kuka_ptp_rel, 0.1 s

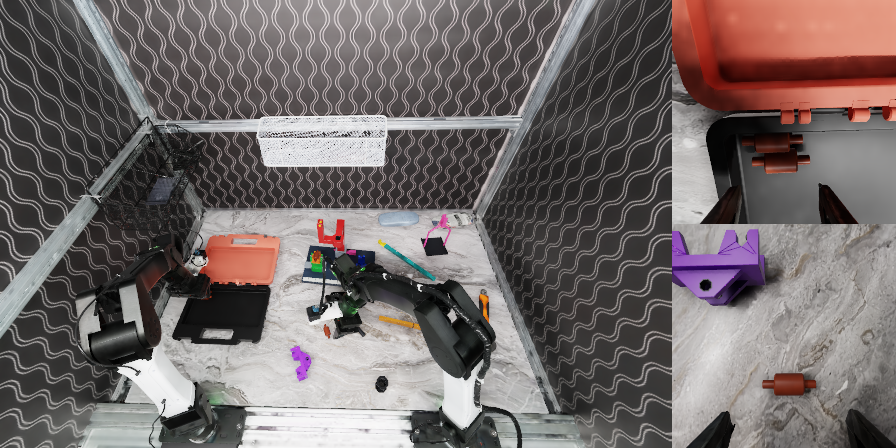R joints 39 110 72 -42 -27 -69, 247 -5 52, -17 46 -87, 94 35 0, 74. L joints 20 106 71 -48 3 22, 336 420 55, 13 -1 -99, -4 -100 0, 52. Camera -82 -44 870, 66 4 -75, 3 -100 -3

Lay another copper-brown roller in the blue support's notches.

R: PTP_REL {A1 0.13, A2 0.22, A3 -0.22, A4 0.57, A5 0.03, A6 0.15}
L: GRIP(51.7)
